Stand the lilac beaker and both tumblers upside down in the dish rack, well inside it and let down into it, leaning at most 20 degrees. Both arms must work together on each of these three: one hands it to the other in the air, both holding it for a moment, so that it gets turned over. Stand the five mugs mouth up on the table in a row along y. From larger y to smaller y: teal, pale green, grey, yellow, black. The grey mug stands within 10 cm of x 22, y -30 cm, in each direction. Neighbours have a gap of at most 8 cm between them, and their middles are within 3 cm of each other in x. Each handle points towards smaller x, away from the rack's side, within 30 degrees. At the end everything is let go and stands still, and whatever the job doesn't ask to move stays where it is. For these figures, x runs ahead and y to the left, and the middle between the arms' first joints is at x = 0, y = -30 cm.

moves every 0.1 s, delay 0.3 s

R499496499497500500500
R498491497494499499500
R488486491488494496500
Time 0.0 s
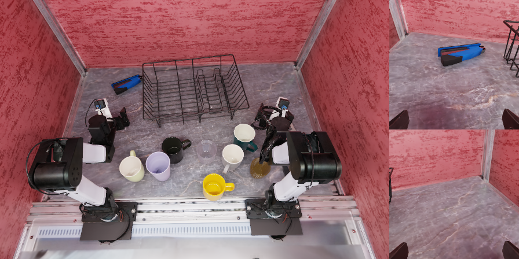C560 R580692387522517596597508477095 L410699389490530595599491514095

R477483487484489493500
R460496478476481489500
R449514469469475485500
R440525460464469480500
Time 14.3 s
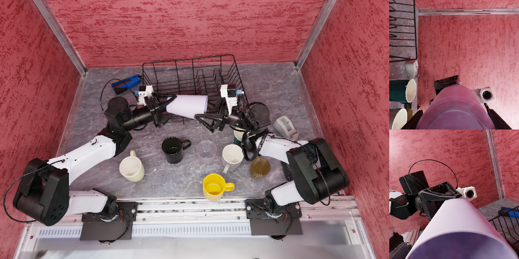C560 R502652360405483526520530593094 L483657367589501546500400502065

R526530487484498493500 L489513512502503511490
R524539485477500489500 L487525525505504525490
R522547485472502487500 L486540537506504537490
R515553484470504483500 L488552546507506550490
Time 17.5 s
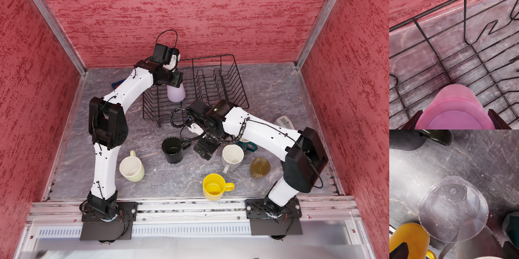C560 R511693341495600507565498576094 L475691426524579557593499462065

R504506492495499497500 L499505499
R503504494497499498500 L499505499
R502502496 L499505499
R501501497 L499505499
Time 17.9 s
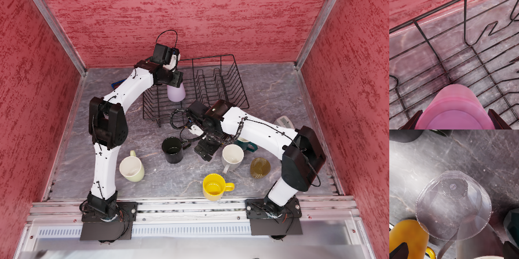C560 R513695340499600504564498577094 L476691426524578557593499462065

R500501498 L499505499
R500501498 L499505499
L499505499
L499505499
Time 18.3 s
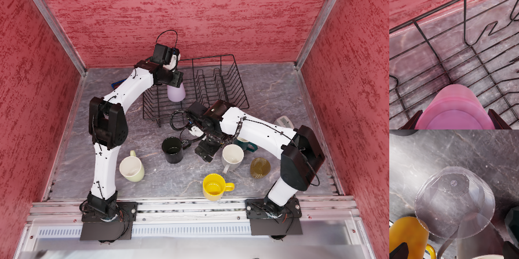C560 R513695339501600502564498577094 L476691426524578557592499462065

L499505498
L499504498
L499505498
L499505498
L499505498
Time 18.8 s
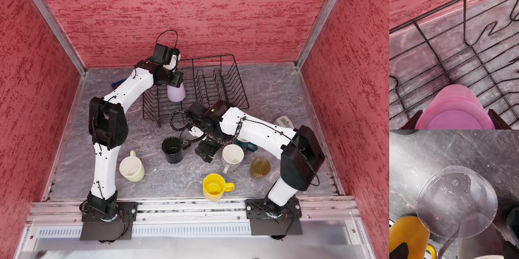C560 R513695338501600501564499577094 L476691426524578557592499462065

R499507502 L499505498498500501519
R498514504501500502500 L499505498498500501520
R493523508 L495490491497500501518
R488528512502500502500 L492472484
R484525516 L492453483
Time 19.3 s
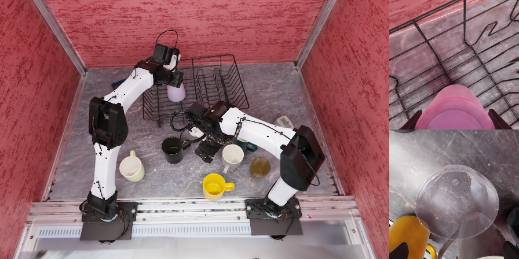C560 R514697338501600501564499577094 L476692426524579557592499462075

R482521517501501501500 L494437484503500498500
R483512516 L496434490506500497500
R484504516 L498437494508500496500
R486497514502501503500 L499448495507500496500
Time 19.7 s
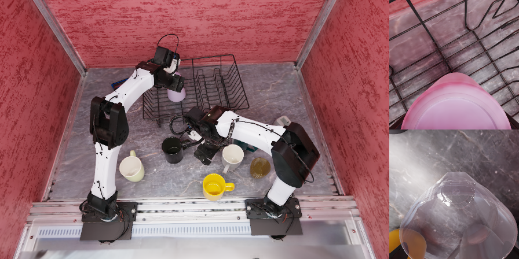C560 R512705339502600500563499577094 L474696422522584550592499462084

R488495511503501503500 L499458496506500497500
R492496508502501502488 L499461497506499497500
R494497507501501502488 L500462499506499497500
R494497507502501502493 L500470500506499497500
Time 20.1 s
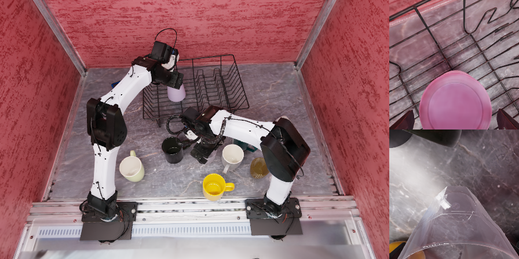C560 R509708342502600500563499577094 L474689421522583551592499462084

R494497507 L500485501503499498500
R495498506
R497499504 L500511501
R499499503500500500481 L500511501
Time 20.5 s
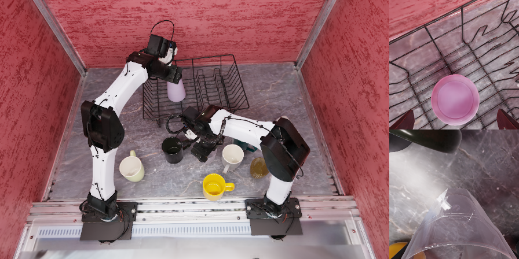C560 R508707342501600500563499577083 L473678420524579556592499462084

R500500501500500500481 L500511501
R500500501500500500485 L501511501
R501500500500500500485 L501511501
R501500500500500500485 L500511501
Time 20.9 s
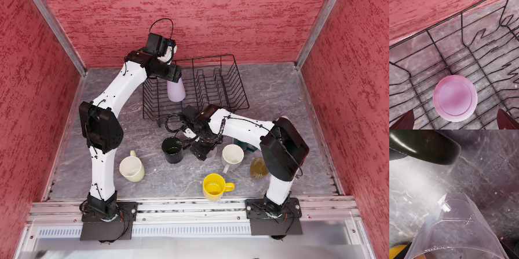C560 R507707343500600501563499577080 L473676420524578557592499462084

L500510501
L500510501
L500508501
L500504501
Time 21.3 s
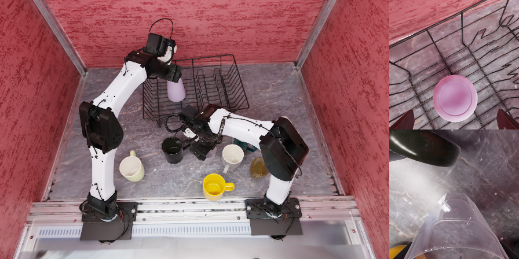C560 R507707343500600501563499577080 L473677420524579557593499462084

hold
hold
L500498500
L500498500
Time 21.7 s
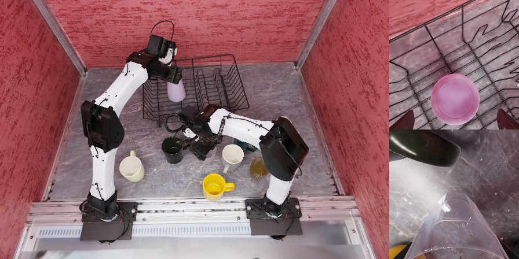C560 R507707343500600501563499577080 L473679420524580555593499462084

L500498500
L500498500
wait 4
R501491501500500503490 L502493497503497491500
R502483502500499506490 L504487494505493481500
R502464509501498516490 L507471482508488461500
R502446515502496526490 L512442477513485444500
R500434522505495537490 L512420469514485429510
R495431525507493543490 L511407467514487420510
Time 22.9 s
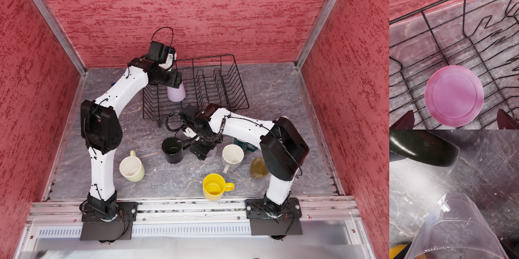C560 R507706344498600500563501577080 L473686417526580554594492467084

R488432525508493547490 L509414457508495419506
R482433525510493550490 L507422448503504421500
R475431523511493551490 L505431442499513428500
R470428522513494552490 L502434436497520434500
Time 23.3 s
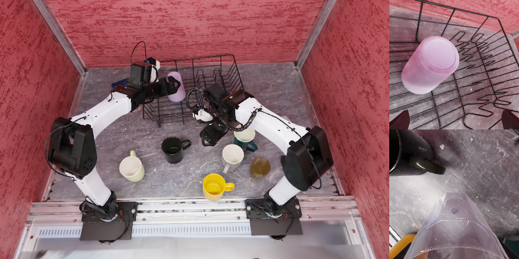C560 R511689352467594504562519576080 L473678403553554566579441484093

R464424517514493552490 L500439435496525444500
R462421514515494551490 L498445434495528451500
R463424508513495547490 L500454443495526462500
R466427504513495543490 L502464449494524471500
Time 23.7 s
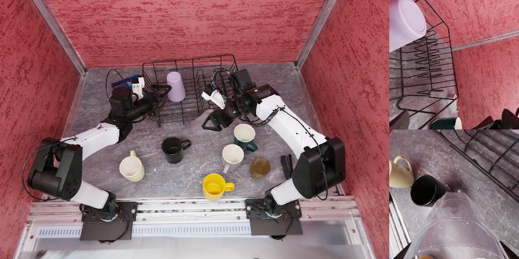C560 R509673360430571510551539577080 L472670386577514563524403492093

R473445499509495532490 L509474464497518482500
R479461495506495523490 L514485476497512490500
R486468493506495515490 L512492487499507495500
R491472494507496511490 L508496492500505498500
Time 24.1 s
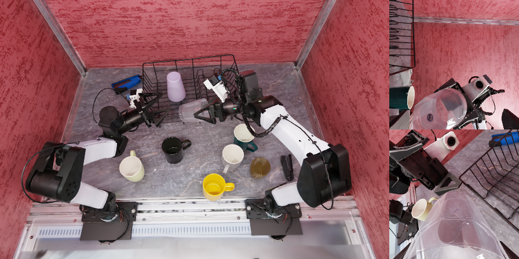C560 R501662363409539515535552578080 L473662371588488546485401502093

R495473496508497509490 L503497497
R496475496508497507490 L501499498
R496477495508497506490 L501499498
R496478495508497506490 L501499498
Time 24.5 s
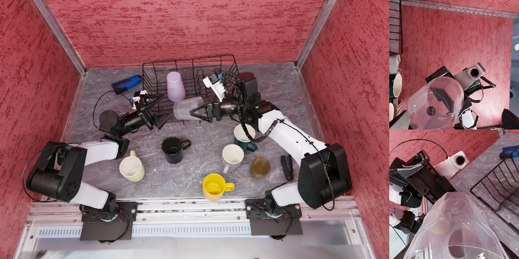C560 R498659363405528514528557577080 L475659367590483541479402505093

R497480496507497505490 L501499499
R498486497506498503490 L501499499
R499494499503499501490
R499498501
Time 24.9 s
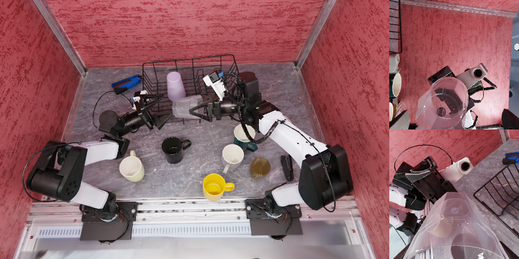C560 R497655362404524513525555580080 L475659367590483540479402505093

hold
hold
hold
hold
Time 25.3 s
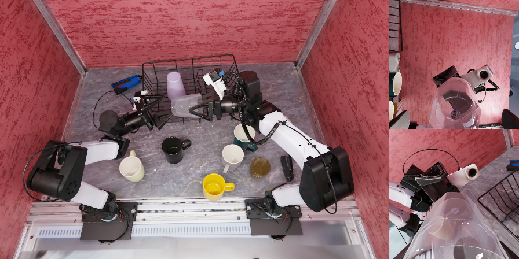C560 R497653362403522512522553582080 L476659366590483539479402505093

L507498500500499500500
L514498499500498500500
L524496499
L530493501499496500500
L528490503500495500500
L524490504501495500500
R500502501 L514493505501495500500
R500503501 L507494505501496500500
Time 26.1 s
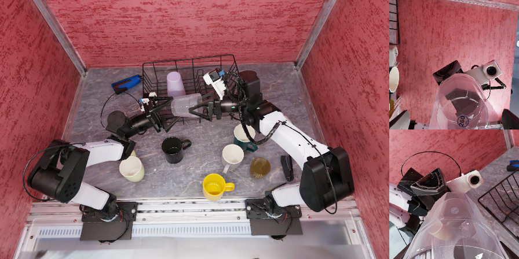C560 R497652362403522512522553582080 L484659364592483536479402507093

R500502501 L502496506501496501500
R500502501 L501496505501497501500
R500502501 L501496504502497501460
L501495503502498500460
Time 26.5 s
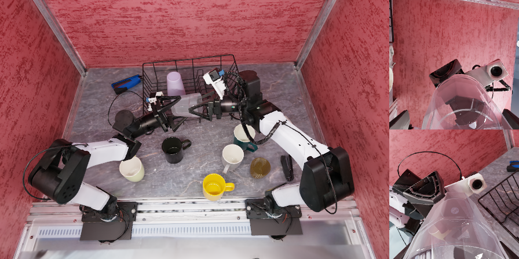C560 R497652362403522512522553582080 L490657363591483537479402507093

L501496502502498500460
L502499501501499501460
L502499501501499501460
L501499501501499501460
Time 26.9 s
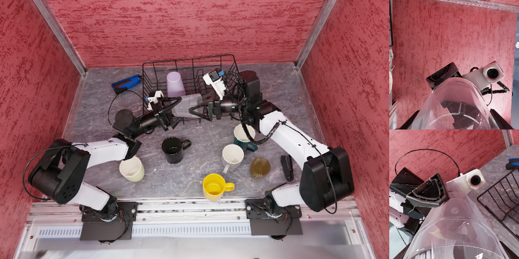C560 R497653362403523513523554581080 L489657364590482539478402505068

L501499501
hold
hold
hold
R500499500500500501516
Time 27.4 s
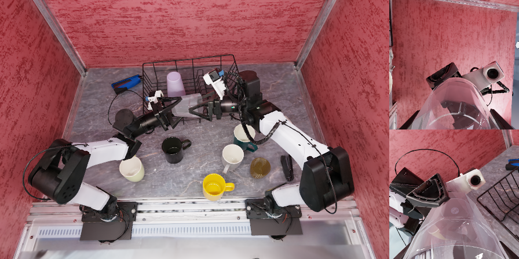C560 R497653362403523513523553581080 L489657364590482539479402505068

R500499500500500501516
R500500500500500501513
R500503499 L498494501
R501505498497500499500 L497491501502499497490
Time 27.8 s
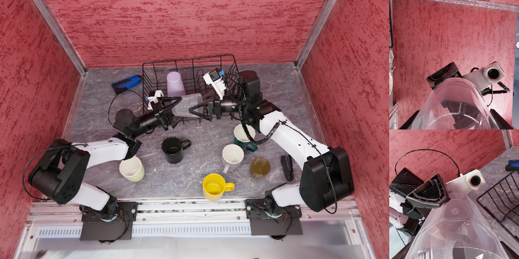C560 R497652362403522513523552582088 L490657364591484539480402505068

R501505498497500499500 L497491501502499497490
R513506495496499498500 L497491500502499497490
R524506492495499497500 L498492500502499498490
R550517481489506490500 L495494500502500499490
R572527471485514483500 L492498499
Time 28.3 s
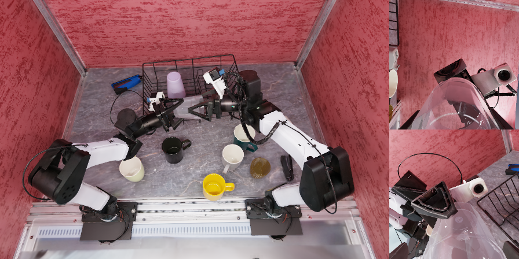C560 R497652362403521513522551583094 L491659364591486539482402507068

R584544456480522469495 L491506502502503506490
R586565446474528458495 L491515505502505513490
R584578443470530449500 L496526508503507523490
R586579443470530443500 L501533509504509530490
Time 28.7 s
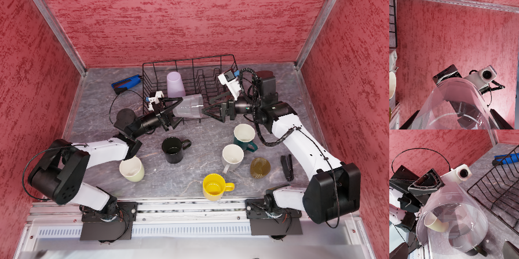C560 R512652360407530522535553577093 L489658365590485540481402505068

R585573448473525441500 L503538510505511536490
R584565452476520441500 L501543510505512539490
R571566460478513448500 L499544511506512542490
R561569465480507454500 L498547511506513543490
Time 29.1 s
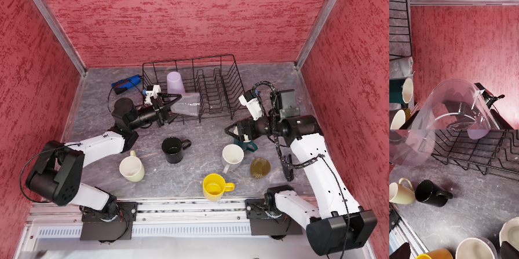C560 R534668347438570536576541550090 L488660370592498538499400499068

R543566470482504468500 L497551514505513545490
R528555474485501480500 L494554515505511546490
R517532484491501489500 L493552515505511547490
R510517491494501493500 L493548514506511546490
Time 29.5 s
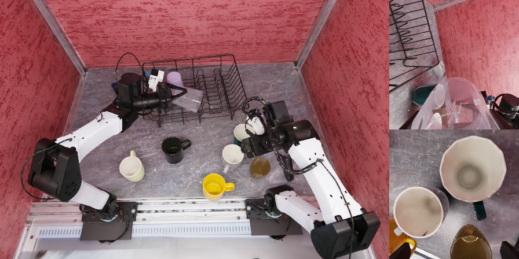C560 R551687338481595527593509536090 L489661378590526534533407483068

R507508494496500495500 L495543514506511546490
R507508493496500496500 L495541514506511545490
R507507491495501496500 L495543516507510543490
R507507490495501496500 L495547517507509542490
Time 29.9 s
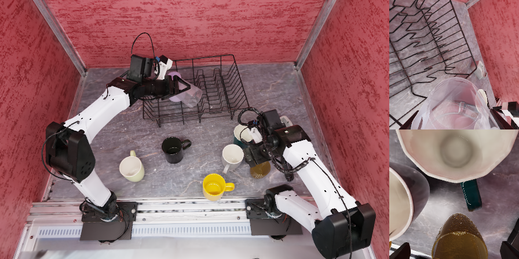C560 R555697334491598520594501535090 L489667390575556536566431469068

R506507490495501497500 L496554517506508539490
R505506491495500498500 L498557517505507537490
R503504493497500499500 L499558514504506531490
R502502496 L500557512503505526490
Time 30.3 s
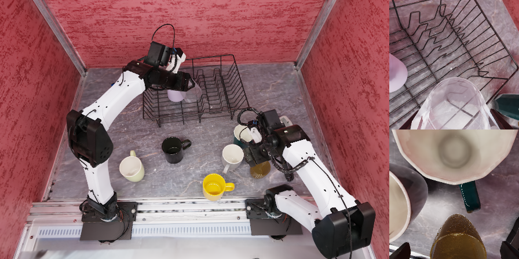C560 R556697334493598520594500535090 L491672400553574541583466456068

R501501498 L500552506500504519490
L501545504499504512490
L501537500498503507490
L501534497497502504490
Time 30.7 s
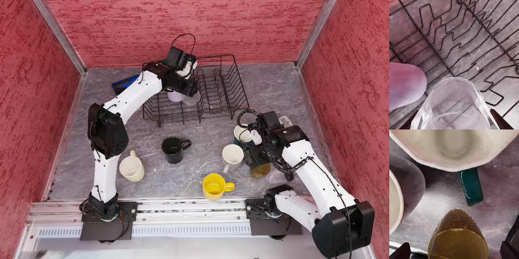C560 R556699332494598516594500535090 L493686405533583545586493450068

L499537492495502504490
L498539489493502504490
L498536488493502504490
L498531489493502504490
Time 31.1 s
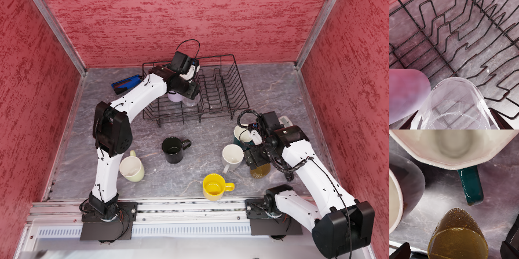C560 R556699332494598516594500535090 L493691408529583548586499448068

L499529489493502504490
L499528489493502504490
L498530488493502504490
L497531487492502504490
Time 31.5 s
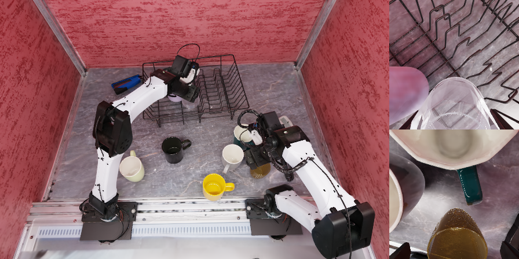C560 R557699332494598517594500535090 L493695408529583547586500448068

L497531487492502505490
L497528487492502505490
L498527488492502504490
L498527488492502504490
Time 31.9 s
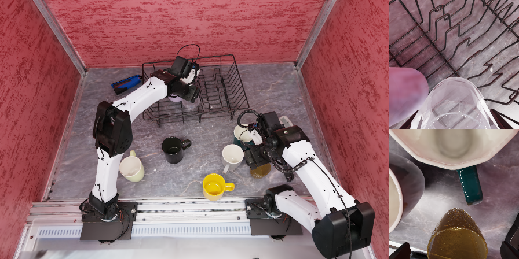C560 R557699332494598517593500535090 L493696408529583547586500448068

L498527487492502504490
L498525488493502504490
L498520489494502503490
L499511492496501502490
L499503496
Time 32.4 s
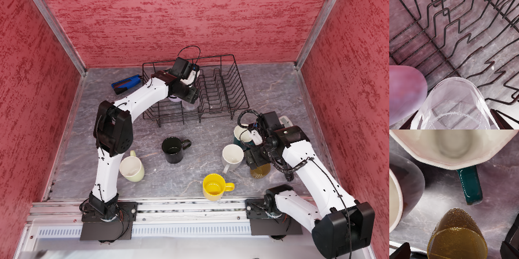C560 R557699332494598517593500535090 L493698407528585546585500448068

hold
hold
hold
hold
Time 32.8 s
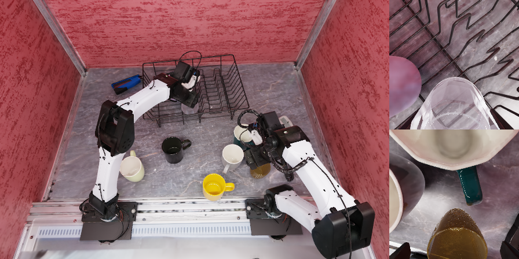C560 R557699332494598517593500535090 L492703405526587542585500447068

L500500499
L500501499
L500503499
L500504499
L500505499
L499506499
L500500500
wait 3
R500507502 L500500500500500500520
R501513504 L500500500500500500520
R502522501 L496486494499500500519
R503526499 L492471488499500501500
R503524494 L491458488
R503517492 L493443491503500498500
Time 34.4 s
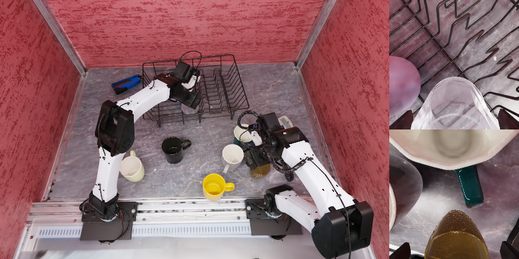C560 R557701332494598516594500535090 L492703405526587542585500447087

R502507494 L497445497506500497500
R502502494 L498457498506500497500
R501500497 L498474499504500498500
R500501497 L498484499
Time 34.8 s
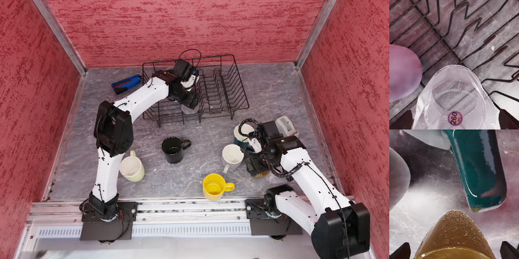C560 R559709329495599516594499534090 L490698402524589538585500447087

R499501497498499500484 L499484500503500499500
R499501498498499500484 L499484501503500499500
R499501498498499500492 L500484501503500498500
R499500498 L500484502503500498500
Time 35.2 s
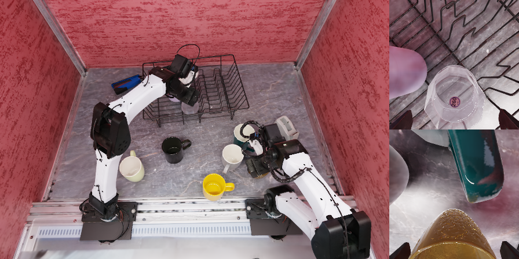C560 R559709328494598518594499534086 L490693401525588539585500447087

L501487502503500498500
L500492502
R499499499499500500481
R499499500500500500481 L500503501
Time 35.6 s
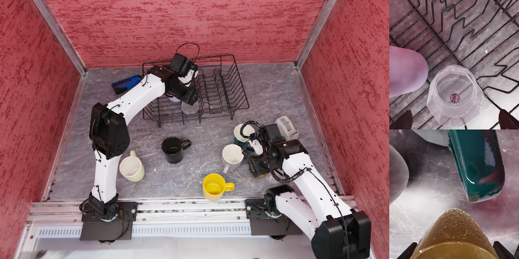C560 R559709328494598518594499535074 L490690401526588541585500447087

R499499500500500500485 L500504501
R500499500500500500485 L500504501
R500499500500500500485 L500503501
L500503501
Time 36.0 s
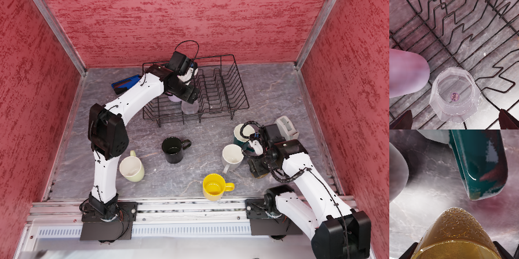C560 R559709328495598518594499535071 L490688401527587542585500447087

L500503501
L500503501
L500503501
L500503500
L500504500
L500504500
L500504500
L500504499
L500504499
L500504499
